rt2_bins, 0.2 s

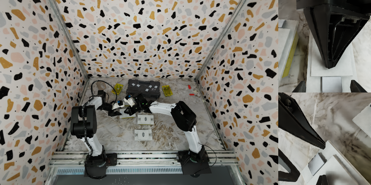R 322 157 65, 7 78 -62, 65 -51 -57, 0. L 324 197 77, 7 -72 -69, -100 -8 -2, 55. Camera -114 93 882, 61 -5 -79, -4 -100 3

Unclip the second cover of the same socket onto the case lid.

0 127 128 126 128 129 127 255 127 128 119 129 130 128 105
